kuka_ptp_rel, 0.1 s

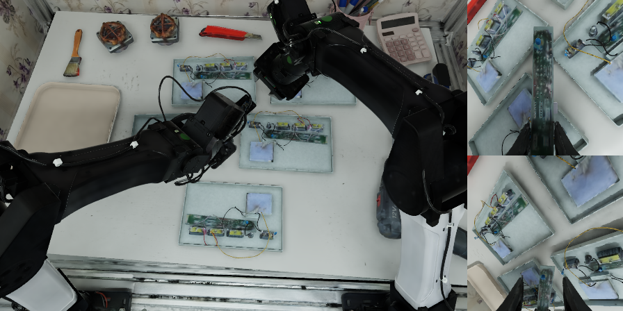R joints 24 125 107 -49 -8 66, 457 -66 117, 31 30 -90, -57 -70 -43, 40. L joints -43 104 63 -14 -19 12, 357 45 74, 61 -11 -79, -63 -68 -39, 23. Camera 5 -5 718, 42 1 -91, 0 -100 -1

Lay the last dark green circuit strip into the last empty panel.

R: PTP_REL {A1 0.00, A2 0.35, A3 0.46, A4 -0.10, A5 -0.30, A6 0.28}
R: GRIP(39.6)
L: PTP_REL {A1 -0.22, A2 0.31, A3 0.33, A4 0.07, A5 0.01, A6 0.15}
L: GRIP(12.8)
